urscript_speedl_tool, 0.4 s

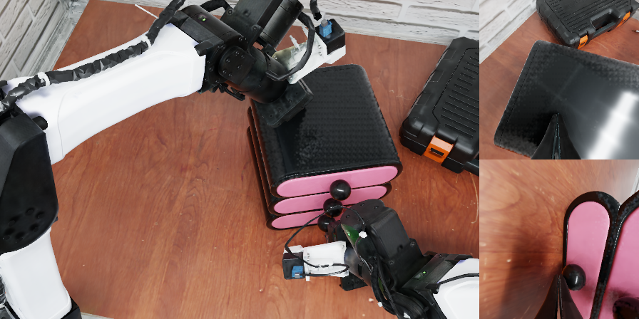R 159 734 318, -26 73 63, -14 -67 73, 0. L 93 566 459, 56 79 27, 44 0 -90, 0. Camera 766, 1 84 54, 100 -1 0

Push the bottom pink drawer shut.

speedl(in_tool([0.017, -0.064, -0.102, 0.02, -0.01, 0.08]), a=5) # right
rq_move(214) # right
speedl(in_tool([0.000, 0.000, 0.000, 0.00, 0.00, 0.00]), a=5) # left
rq_move(255) # left
